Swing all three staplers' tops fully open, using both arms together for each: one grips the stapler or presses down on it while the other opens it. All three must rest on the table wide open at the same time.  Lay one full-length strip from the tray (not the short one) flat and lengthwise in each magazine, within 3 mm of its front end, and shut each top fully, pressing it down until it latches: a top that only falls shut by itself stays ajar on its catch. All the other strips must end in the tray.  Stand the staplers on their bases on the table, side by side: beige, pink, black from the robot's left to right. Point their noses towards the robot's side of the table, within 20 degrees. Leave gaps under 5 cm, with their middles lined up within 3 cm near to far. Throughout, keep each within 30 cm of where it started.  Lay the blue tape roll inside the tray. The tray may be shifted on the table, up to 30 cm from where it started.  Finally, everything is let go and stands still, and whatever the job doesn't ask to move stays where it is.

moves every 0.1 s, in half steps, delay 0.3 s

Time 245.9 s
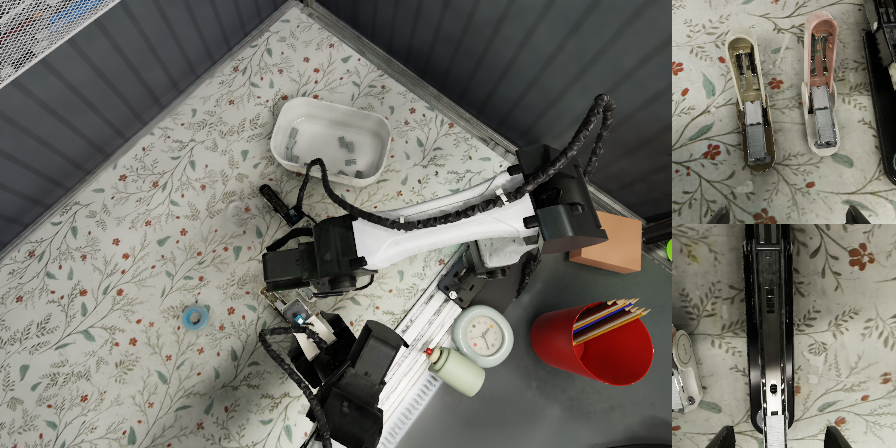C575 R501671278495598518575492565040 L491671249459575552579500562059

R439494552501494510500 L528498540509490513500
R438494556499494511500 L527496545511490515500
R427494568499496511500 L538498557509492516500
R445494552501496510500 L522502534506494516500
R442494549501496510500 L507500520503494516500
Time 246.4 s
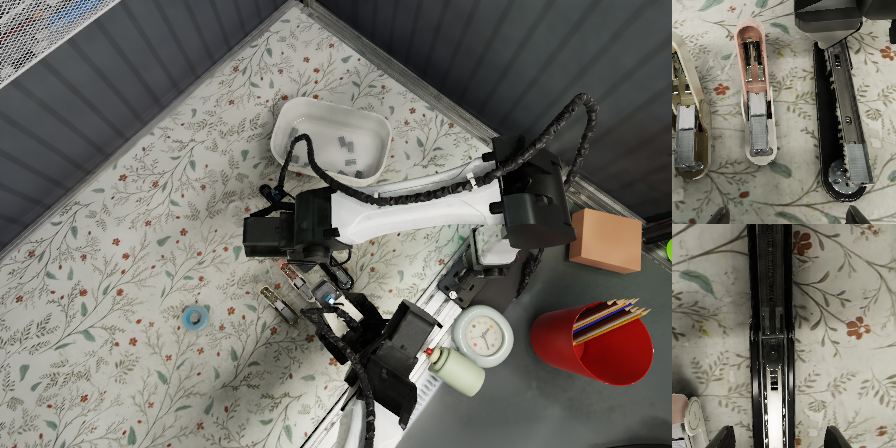C575 R491672289493598518575493566040 L502672261456571555577497564059

R439494552499494511500 L498496513503494516500
R429494564499496511500 L503496519503494516500
R446494557501498510500 L499498511502496514500
R449494548501496510500 L493500501499496514500
R453492540500496508500 L486498494499496514500
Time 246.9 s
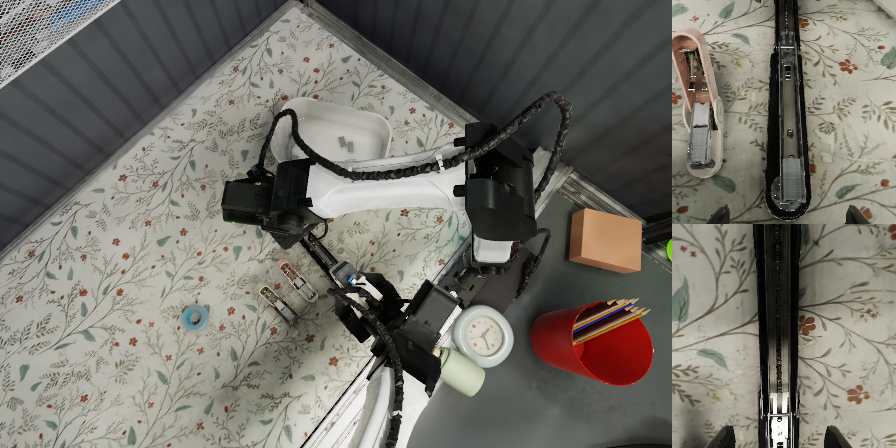C575 R481672300490598517575496566040 L508673269454568558576496565059

R450492543501496510500 L486498494499496514500
R457494544500498508500 L488498495499496511500
R467494538501498507500 L488498495498496513500
R469492528501498507500 L490498495498498510500
R473492524500498506500 L493498495500498508500
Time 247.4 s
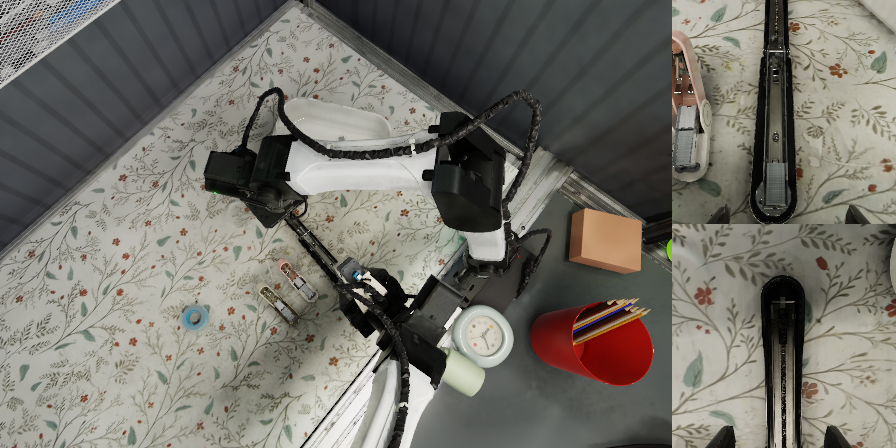C575 R474673308487598517575498566040 L509673269453567558575496566059

R475492523500498506500 L494500497
R479494524
R480494526
R482494525
R482494522
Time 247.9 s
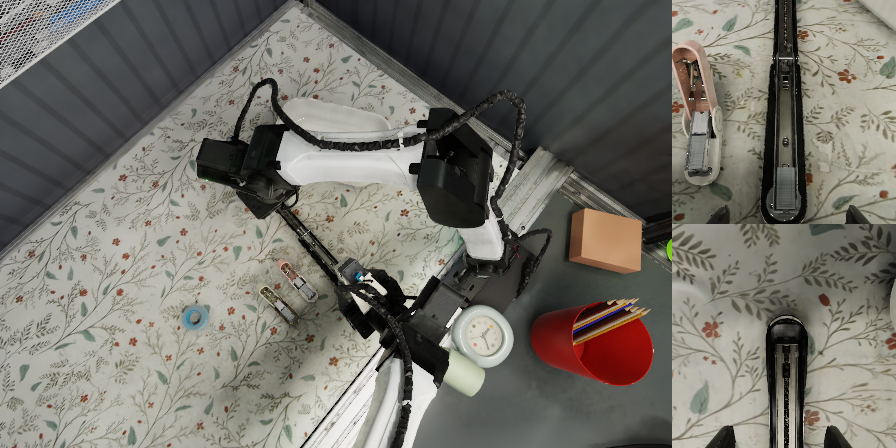C575 R470673311485597517575499567040 L508672269449565557575500567059

R488494516
R491494514
R491494511
R491494511
R489494512
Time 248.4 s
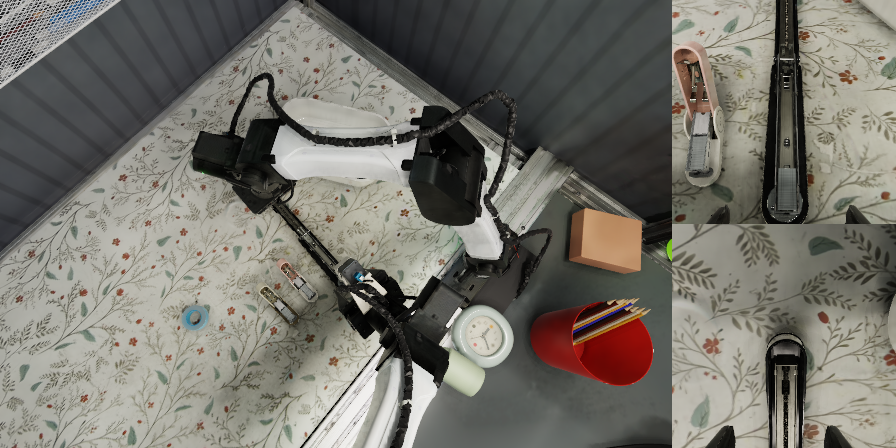C575 R468673313485597517574500567040 L508672269449565557575500567059

R491494511
R495496507
R497498503
hold
hold
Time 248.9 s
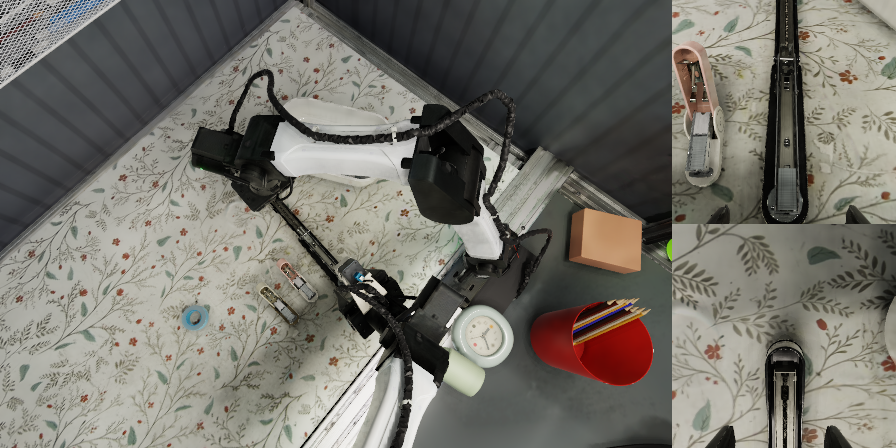C575 R467672315484597517575500567040 L508672269449565557575500567059

R499520501 L498510504507500507500
R499542501 L495520510515500514500
R500550500 L491528514522500521500
R506554500500502500500 L489530515527502524500
R503538500 L492518521529502523500
R501520501 L496508525530502521500
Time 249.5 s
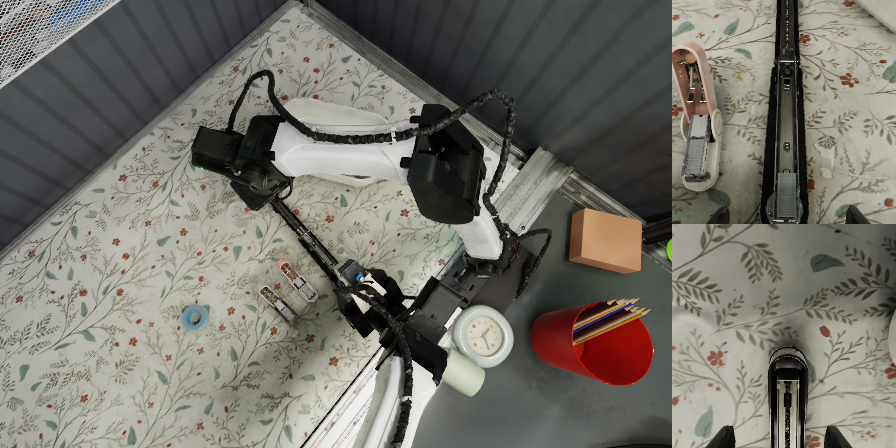C575 R467675315483597517574501567040 L506676269446560559574501567059

R501512501 L500512521523502514500
R506512500 L502522511514502509500
R507512499 L501534501505502506500
R510512499 L503540497501502504500
R507522499 L502542496
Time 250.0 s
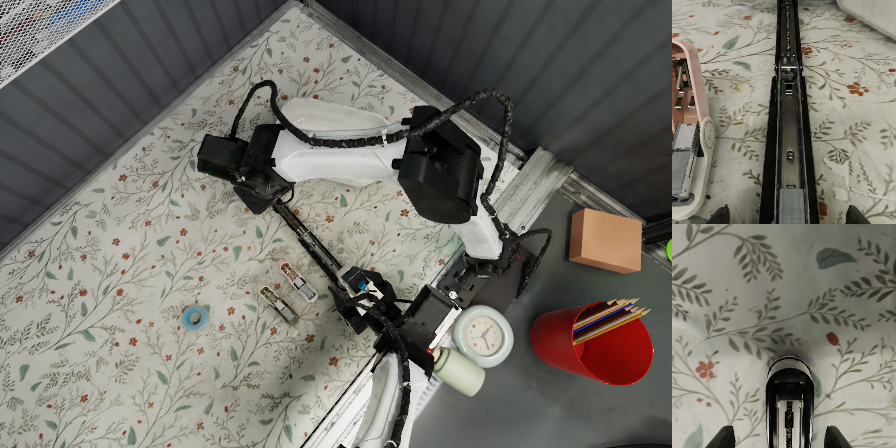C575 R466678315482597518574502567040 L505682272441547566575502566059

R504530502 L500540494499504501500
R501536501 L500528494
R497538503 L500528492493504501500
R496534501 L502528490490504501500
R496526501 L502528490490504501500
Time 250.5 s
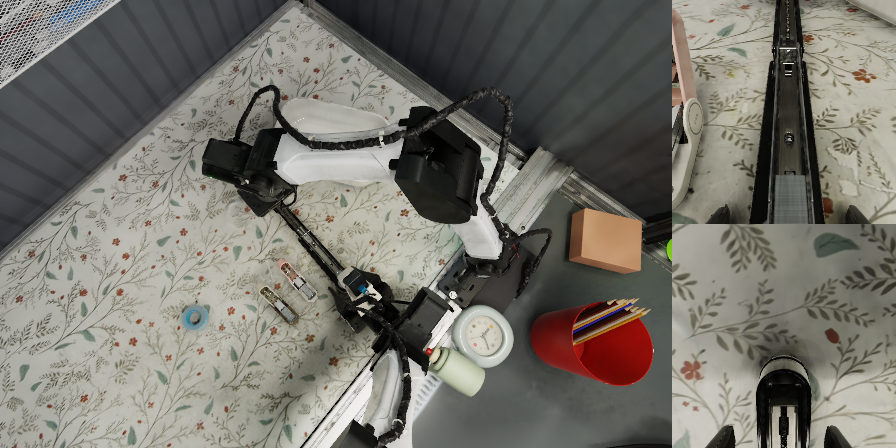C575 R468682315483597517574501567040 L505687272440544567575500567059

R496514501 L502526490489504499500
R497508500 L502526490489504499500
R500506500 L502526490489504499468
R501506499 L503526492490504498468
R501506499 L503526492490504498483
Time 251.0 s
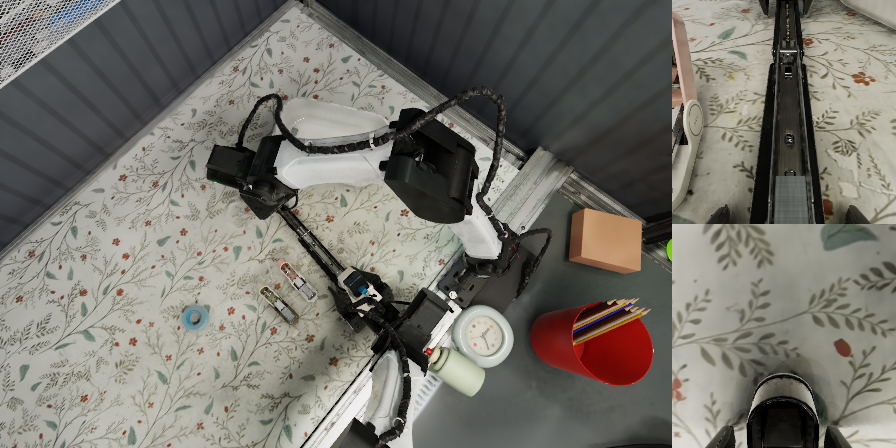C575 R467686315483597517574501567040 L505687272440543567574500567059

R501504499 L503526492490504498490
R501504499 L503526492490504498490
L503526492490504498490
L503526492489504497490
L503526492489504497490
L502534487486506496490
L502540485483506496490
L501546483480506496490
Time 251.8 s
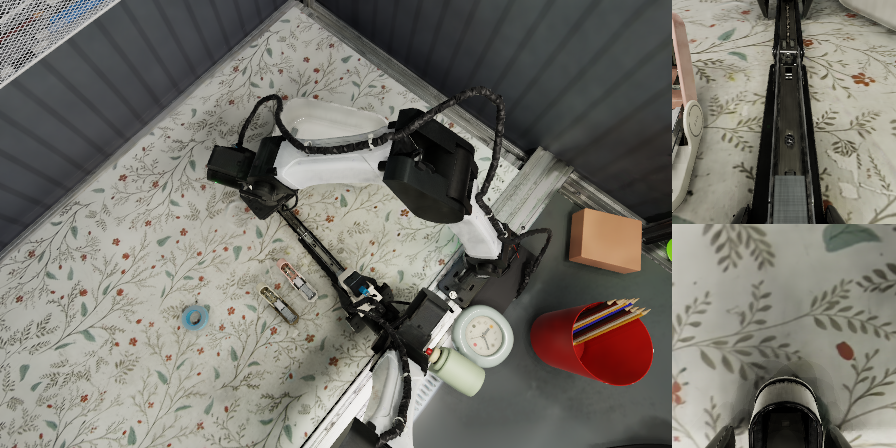C575 R467687315483597517575501566040 L505687272439542567574500567038

L502550482479508497490
L503556479476508497490
L503560476473508497490
L501564475473508497490
L501564475473508497490
L501562475473508497490
L501562475472510496490
L501562475472510496490
L501564475472510496490
L501562475472510496490
L501562475472510496490
L501564475472510496490
R501500501499500499495 L504562475472510496490
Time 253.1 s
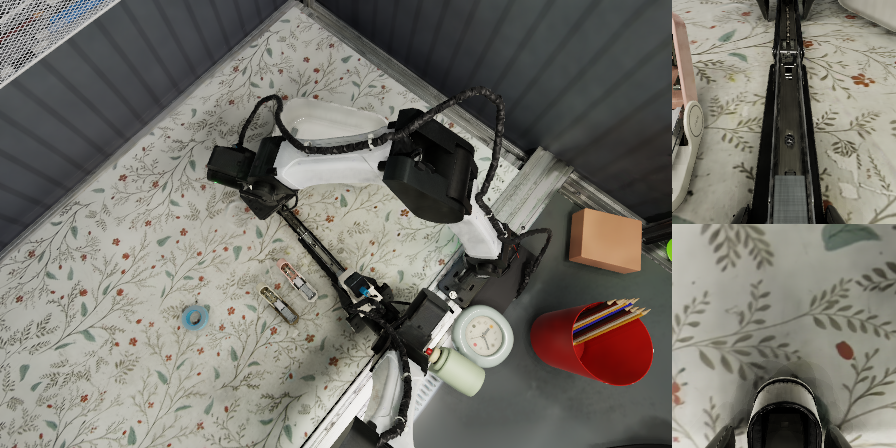C575 R467687315483597517575501566040 L505687272439541568574500567038

R501500501500500500495 L503562473472510496490
R500500500500500500495 L501562475472510496490
R500498500500498500495 L501564475472510496490
R500498500500498500495 L501562475472510496490
R500498500500500500495 L504562475472510496490
R500498500500500500495 L504562475472510496490
R500498500500500500495 L503562473472510496490
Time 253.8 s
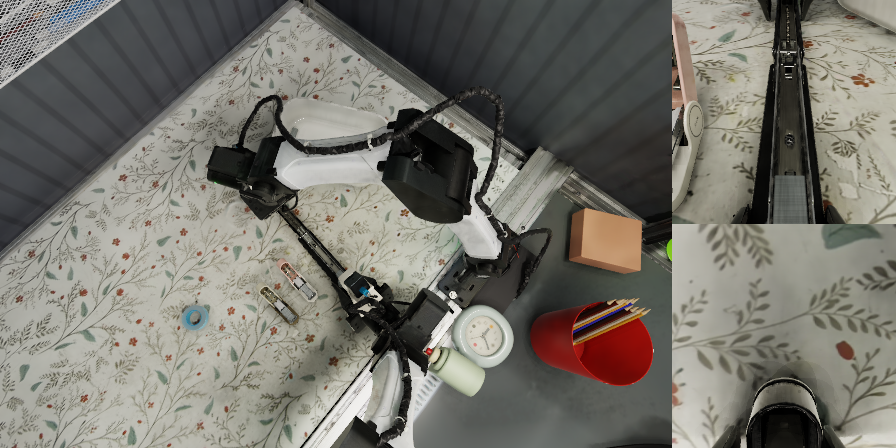C575 R467687315483597517575501566034 L505687272439541568574500567038

R500498500500500500495 L501562475472510496490
R500498500500500500495 L501562475472510496490
R499498499499500501495 L501564475472510496490
R499498499499498501495 L503562473472510496490
R496498498499498501495 L503562473472510496490
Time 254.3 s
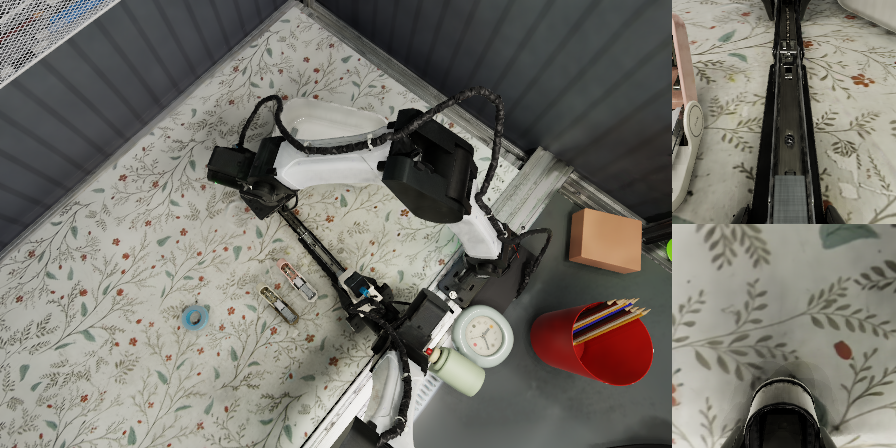C575 R468687315484597518575500566027 L505687272439541568574500567038

R497498497499500501495 L501564475472510496490
R496480498497500500508 L501564475472510496490
R496462498496500498500 L501564475472510496490
R500436492492500497500 L504562475472510496490
R505412488490500495500 L504562475472510496490
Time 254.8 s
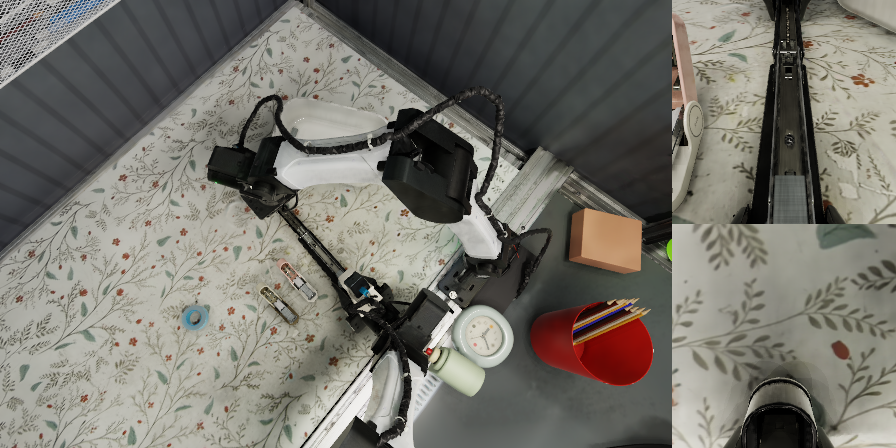C575 R468687315484597518575500566026 L505687272439541568574500567038

R521398473486500491500 L504564475472510496490
R538384458485500489500 L501564475470510497490
R557382441482500486500 L501564475470510497490
R570378426481500488500 L501564475469510496490
R582392412481500485500 L501564475471510494490
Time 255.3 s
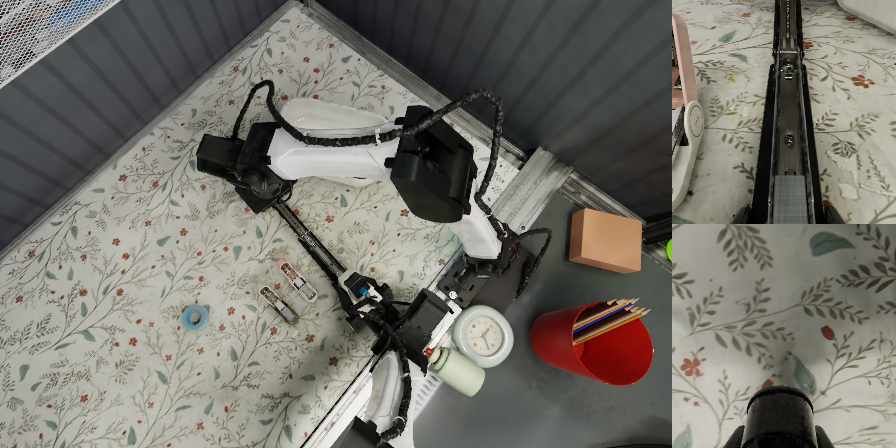C575 R468677314488598514575500566026 L505687272439541568574500567038

R589412404480500483500 L503562473471510494490
R582438412480500483500 L504562475472510496490
R585462410477500480500 L504564475471510494490
R588478407474500477500 L504562475471510494490
R587486408476500476500 L504564475471510494490
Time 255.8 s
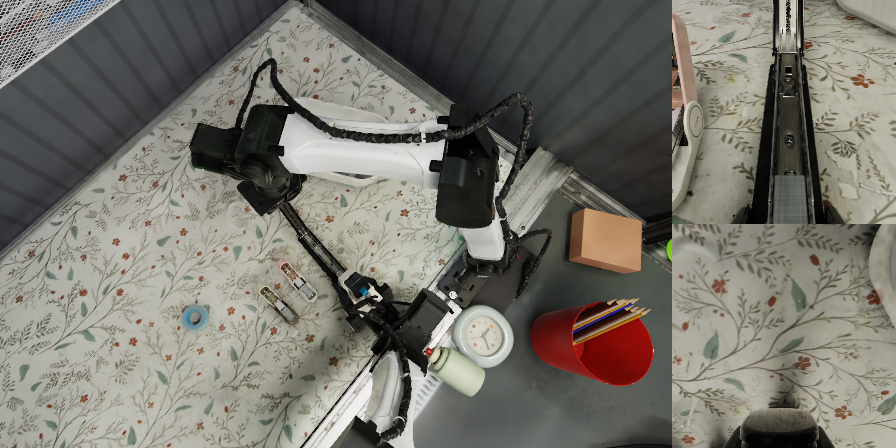C575 R477660305492599508575501567026 L505687272439541568574500567038

R588498407474500475500 L504562475472510496490
R588508407473502473500 L504562475472510496490
R581514416476502476500 L504562475471510494490
R575526422476502476500 L503562473471510494490
R569536430477502478500 L501562475471510494490
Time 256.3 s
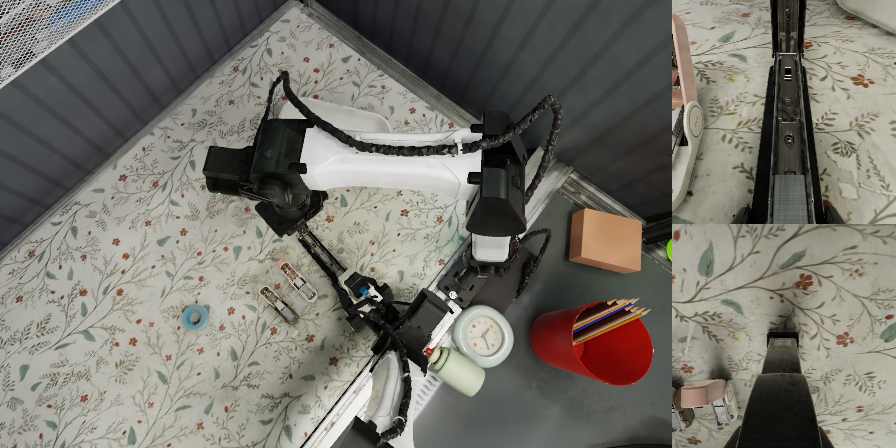C575 R488658292500600499574501567026 L505687272439541568574500567038

R549526450484502485500 L504562475471510494490
R533526462488504492500 L504564475471510494490
R523526471493504498500 L504562475471510494490
R518530475494504500500 L504562475471510494490
R512528481 L504562475471510494490
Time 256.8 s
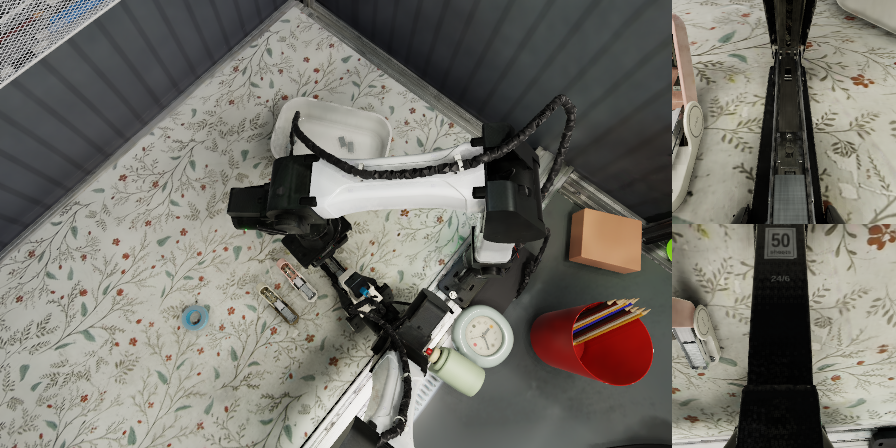C575 R499665280514598486574499567026 L505687272439541568575500567038

R503512489 L504562475471510494490
R499500496501502507500 L504562475471510494490
R496492498503502506514 L504562475471510494490
R496492501503502506512 L504562475471510494490
R499490501503500506507 L504562475471510494490
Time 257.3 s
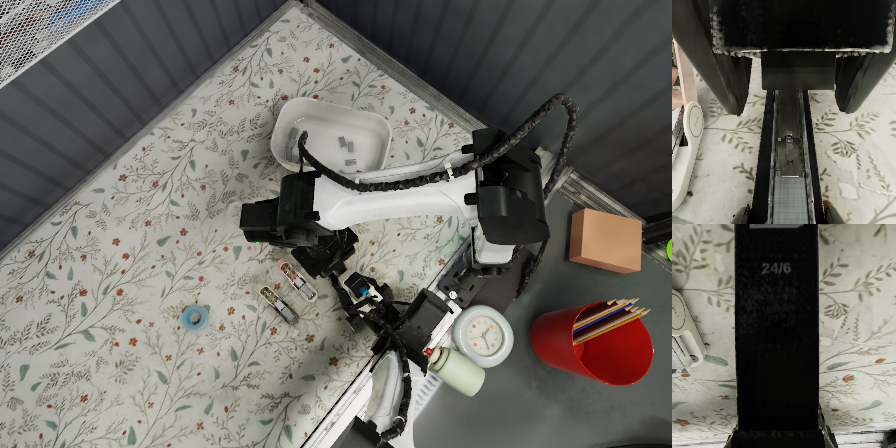C575 R503671276517597481575500566026 L505687272439541568575500567038

R504490502 L504564475471510494490
R506490500 L504562475471510494490
R507492499 L504564475471510494490
R507498499 L504562475471510494490
R506502500 L504562475471510494490
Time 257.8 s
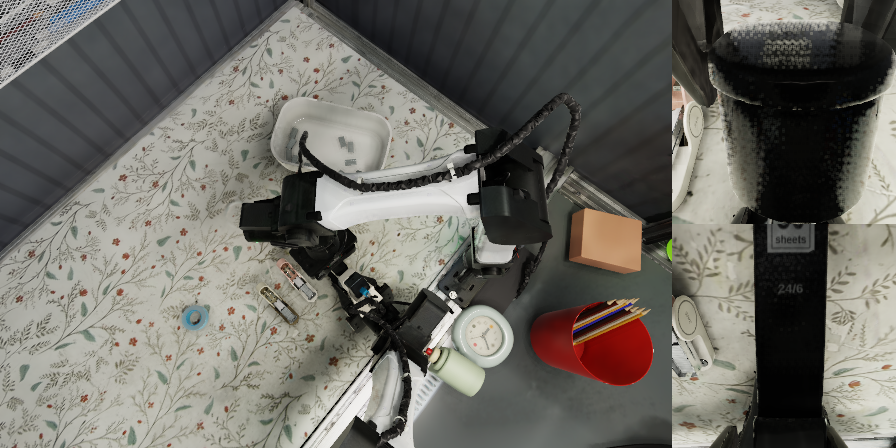C575 R501671276513597482575503566037 L505687272439541568575500567038

R492488515 L504562475471510494490
R479472530 L504564475471510494490
R467460541 L504564475471510494490
R462460548501500499500 L504562475471510494490
R471476540 L504562475471510494490
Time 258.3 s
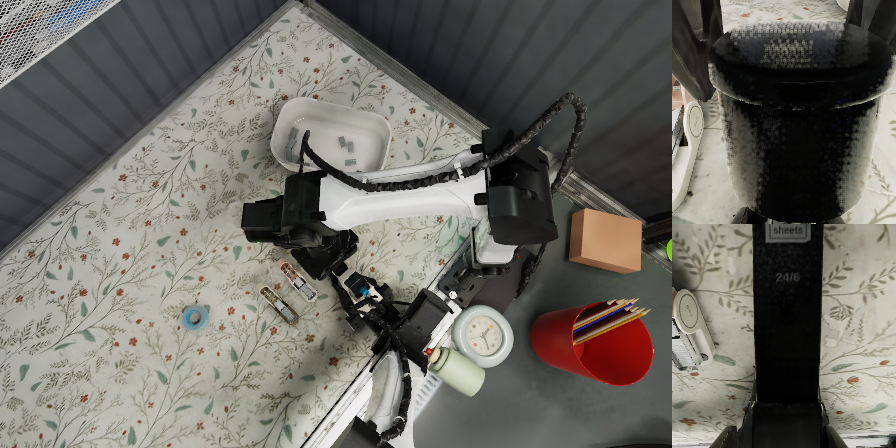C575 R501668276512598482575503566037 L505687272439541568575500567038

R483486529503496494500 L504564475471510494490
R496498517502496493500 L504564475471510494490
R501504513500496492500 L504562475471510494490
R499508511499498493500 L504562475471510494490
R497508511 L504562475471510494490
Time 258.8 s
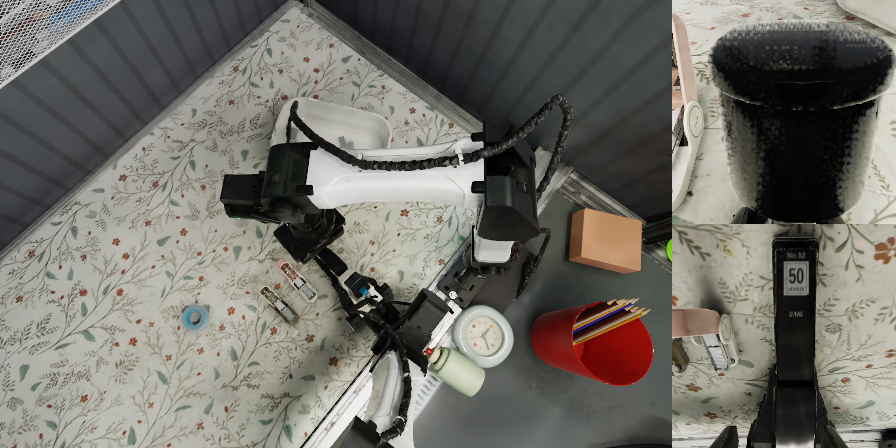C575 R495661282509598484576504565037 L505687272439541568574500567038

R494508511 L504564475471510494490
R494508511 L504562475471510494490
R494506508 L504564475471510494490
R498504504 L504564475471510494490
L504564475471510494490
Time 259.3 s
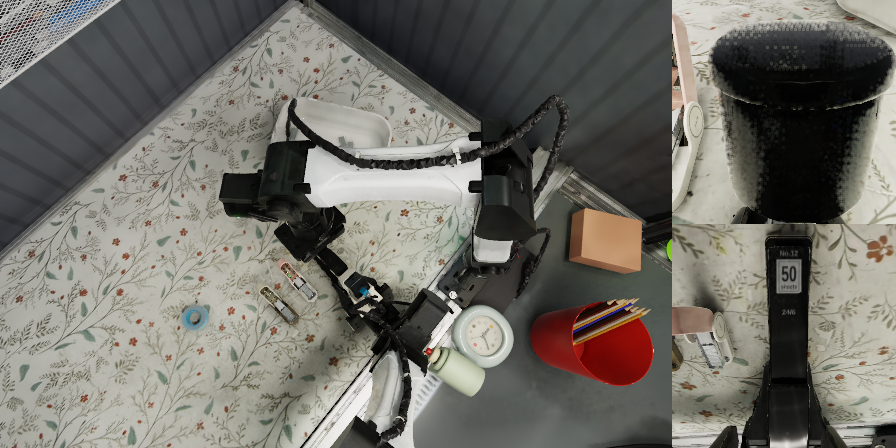C575 R495662283512598484575502566037 L505687272439541568574500567038

L506564473471510494490
L506562473471510494490
R506500492500500500463 L504564475471510494490
R514500485499500499463 L503562473471510494490
R520506477496500496483 L503564473471510494490
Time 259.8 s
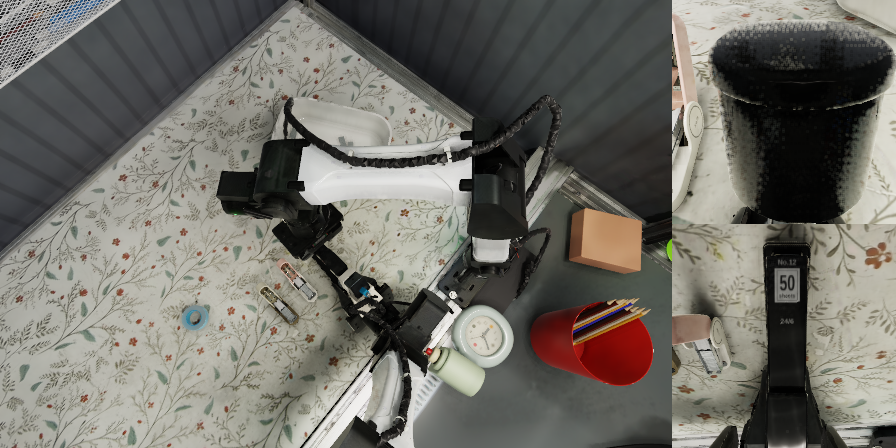C575 R495662283513598483575502566037 L505687272439541568574500567038

R527510470495500494500 L504564475471510494490
R530524465492502494500 L504564475471510494490
R529532463490502495500 L504562475471510494490
R517540468492502500500 L504564475471510494490
R504538475494502505500 L504562475471510494490
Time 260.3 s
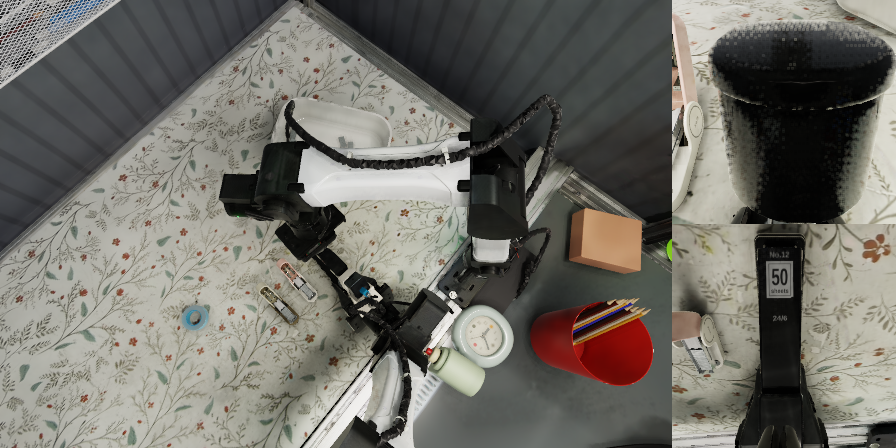C575 R498664282517597483575499567000 L505687272439541568574500567038

R500534479495502507500 L504562475471510494490
R500540479496502504500 L504562475471510494490
R498542480 L504562475471510494490
R497542481 L504562475471510494490
R495540483 L504562475471510494490
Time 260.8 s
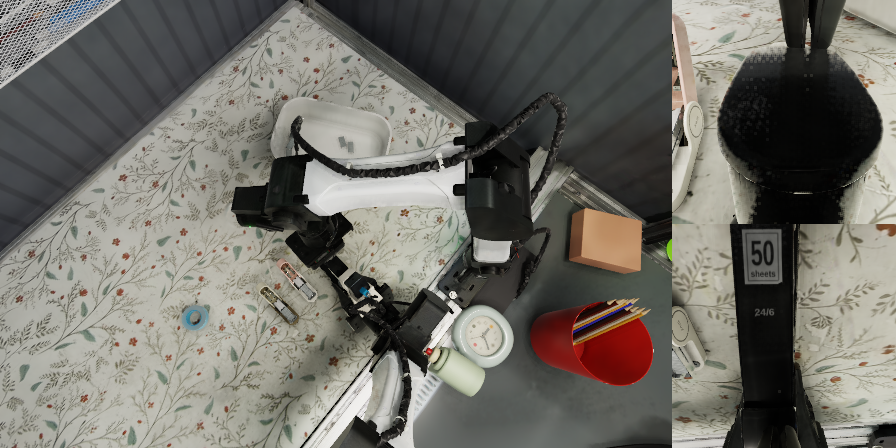C575 R501670280518596480575499566000 L505687272439541568574500567038

R497538484 L504562475471510494490
R498536486 L504562475471510494490
R499532484 L504562475471510494490
R501526486 L504564475471510494490
R502522485 L504564475471510494490
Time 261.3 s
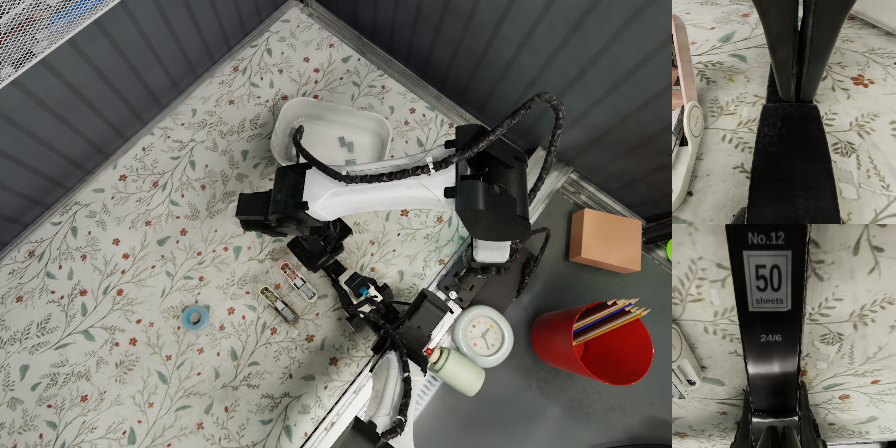C575 R500675280518596480575500566000 L505687272439541568574500567038

R504518486 L504564475471510494490
R504518486 L504564475471510494490
R504518486 L504562475471510494490
R504518486 L504564475471510494490
R504518486 L504562475471510494490
R504518486 L504562475471510494490
R504518486 L506562473471510494490
R498494491 L504564475471510494490
R492470500499500501500 L504562475471510494490
R479454513504500507500 L505530488485506495490
R472440525509502510500 L506498500499502496490
R467448538516500515500 L506500500499502496522
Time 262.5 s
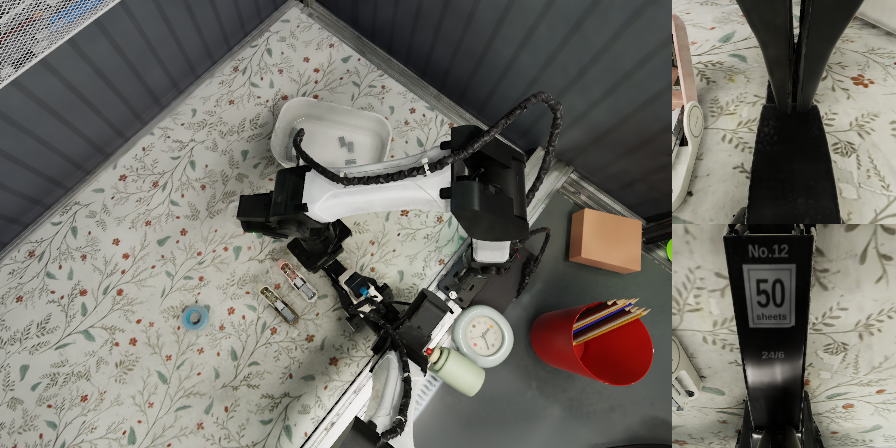C575 R500675280517597480575500566000 L505687272439541568574500567038

R466458549523500517500 L506502500497502494522
R472468550522500515500 L504502499496502496516
R475474544519500515500 L503502500
R452478524518498516514 L503486497
R426480507516494518508 L504468496
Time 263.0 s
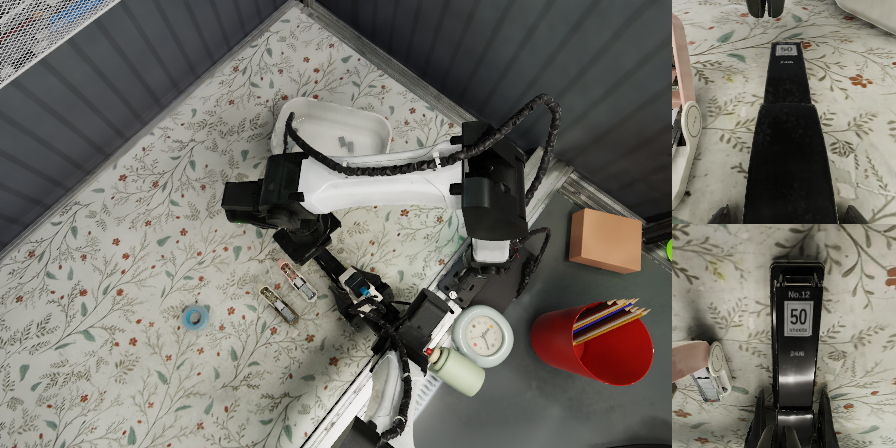C575 R493669284509599486575502566000 L505687272439541568575500567058

R414484497513494518506 L506460495
R413496487512492513500 L507442493496500496500
R416500481512492511500 L510426496499500493500
R428494486511496509500 L511424501503500492500
R444492489510498508500 L514414501499500484500
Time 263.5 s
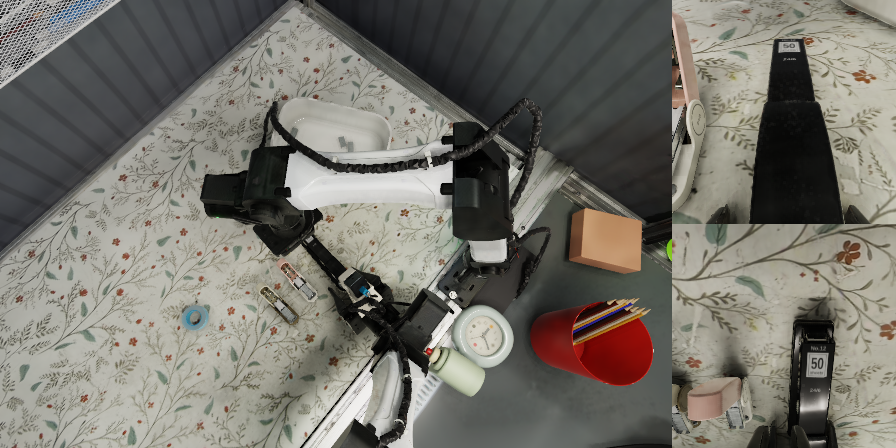C575 R481666287501600495573502568008 L504687271439544566575504566059

R459490494508500506500 L514412498493500480500
R476490497507500505500 L514412495486498475500
R487492498506500503500 L510414491483498472500
R496492498 L505430488484498477500
R496492498 L498444486485498481500
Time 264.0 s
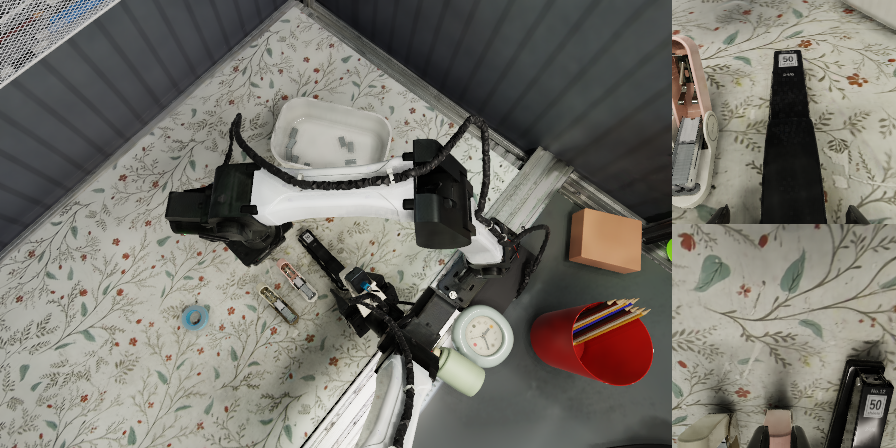C575 R470667284497600499571503571008 L506679270442552563576504565059

R493492498 L473438482492496488488
R493492498 L454422479499494490488
R493494498 L433426474505490493493
R496498498 L425442471507490496500
L433466474506492500500
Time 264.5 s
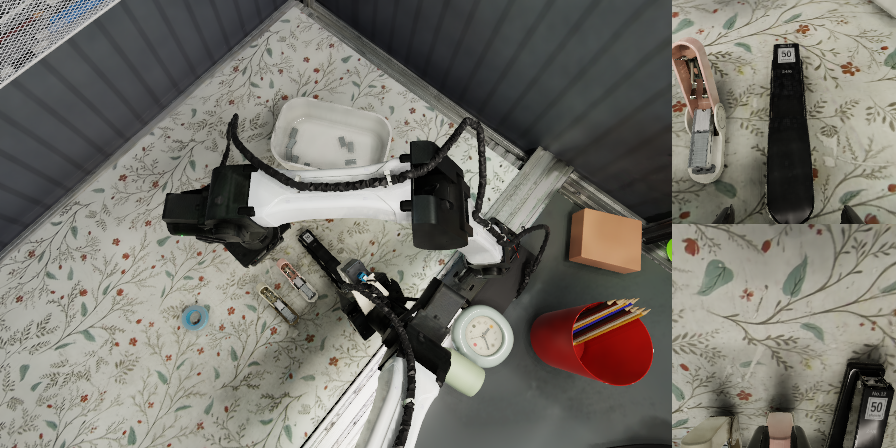C575 R470666284497600501570502571008 L507671267449566555575504566048

L451490482506496500500
L468496494507498499500
L476496500511498498500
L483488508514498495500
L487482509514498495500
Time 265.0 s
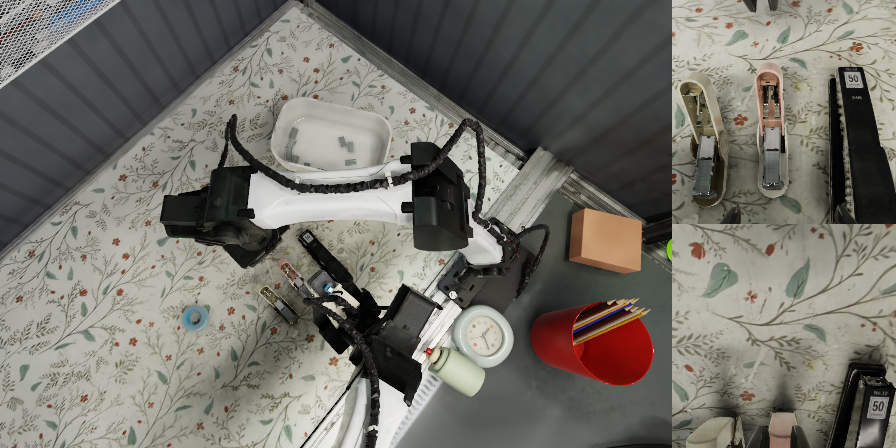C575 R469666284496600501571502571008 L494670261445567550572506570048

L492478512514498495500
L495478512516500497500
L495482512516500497500
L494486511513498496500
L495480512513498496500
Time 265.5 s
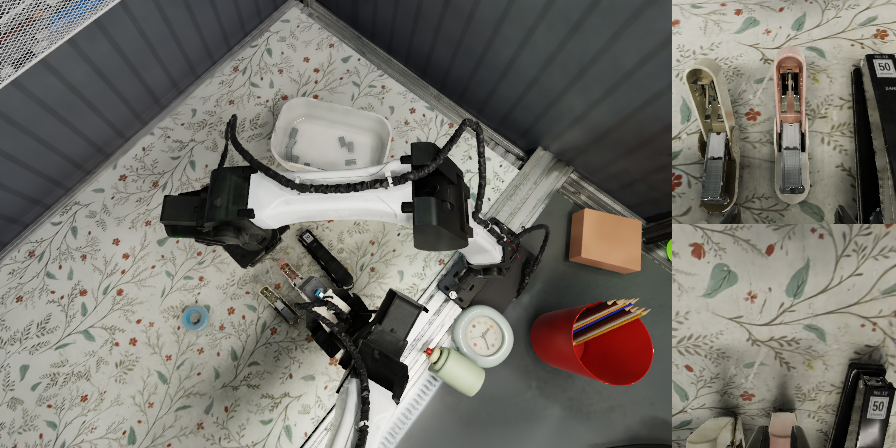C575 R469666284496600501571502571008 L492674260445567550571505570048

L496476514513498496500
L497476511511498498500
L495476510511498498500
L495476510510498499500
L495476510510498499500
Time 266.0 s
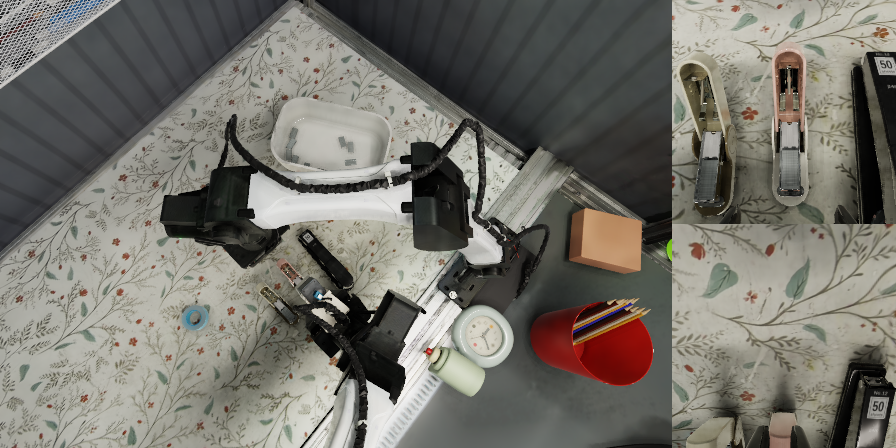C575 R469666284496600501571502571008 L492676260446567551571504570048

L497476508510500499500
L495478507508500500500
L497482506506500500500
L497490503
L496496501
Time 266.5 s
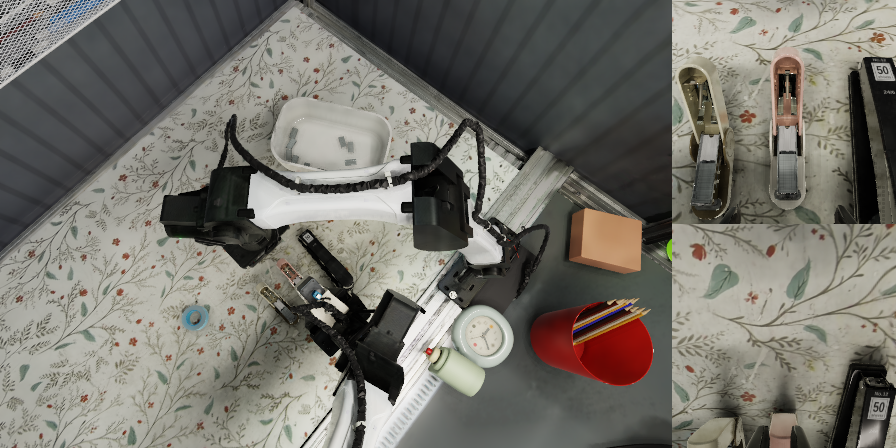C575 R469666284496600501571502571008 L492675261447567552571502570048

hold
hold
hold
hold
hold
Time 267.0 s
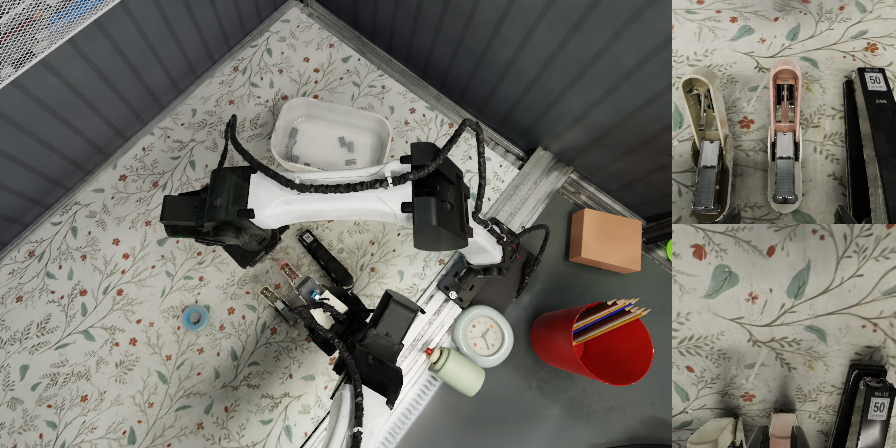C575 R469666284496600501571502571008 L492673261447566553571500570048

R501520499496500496500 L497510506510500508500
R503540497493500493500 L492518512518500516500
R504556496489500488500 L491530517524500524500
R507562496486502488500 L492536521525500528500
R512554495486500488500 L495536524526500525500
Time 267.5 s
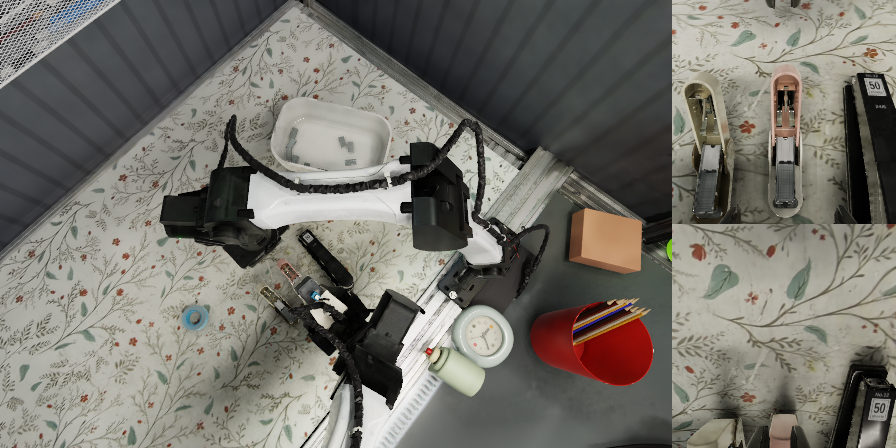C575 R469667284497600501571502571008 L491673262445563555571500571048

R513542496488500489500 L499530523526502523500
R511526501492500494500 L503534516519502515500
R512516505493502495500 L507542510511504509500
R514512506495502494500 L510554502503504503500
R514510506495502494500 L510562496497504503500
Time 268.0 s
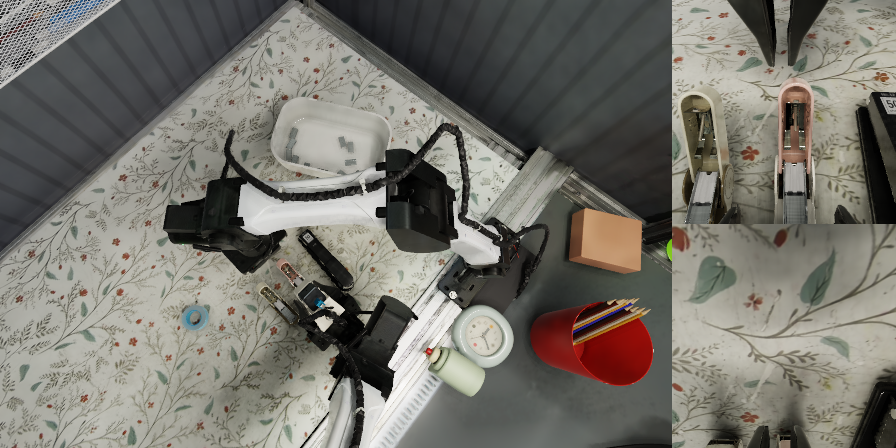C575 R468676282501600496570502571008 L487679265436545562570501571048

R514510506496500496500 L509562495496504501500
R514510506496500496500 L509560492494506500500
R514508506497500494500 L508544490496504501500
R508502503 L509532495
R504500499 L509528495496504498500
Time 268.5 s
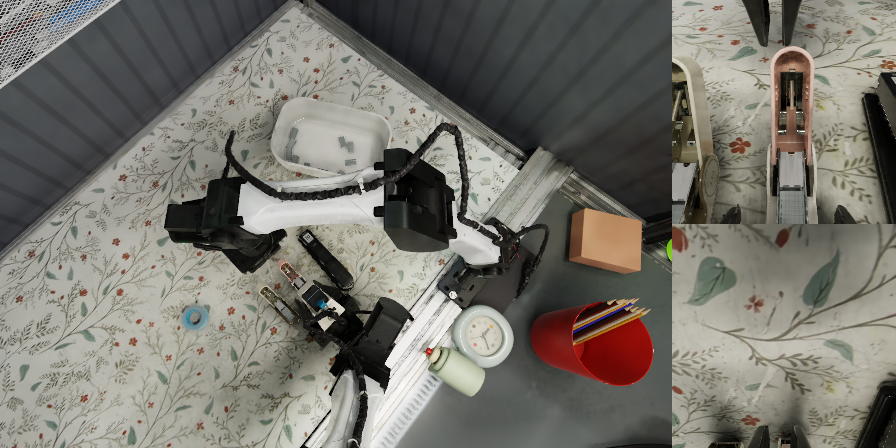C575 R468676282502600495571502571008 L487686265435544563570502571048

R504500499 L509526495494504500500
R504500499 L510526493494504500500
R504500499 L509526492494504500500
R504500499 L507526493493504498472
L507526493492506497472
